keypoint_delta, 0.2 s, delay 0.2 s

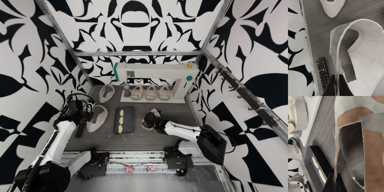R 24 718 331, -35 71 61, 50 69 -52, 5. L -427 642 327, -19 83 52, 91 35 -21, 5. Camera 802, 0 78 62, 100 -1 0

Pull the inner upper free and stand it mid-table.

R501499501505501503500495508 L502546502497498501507502499
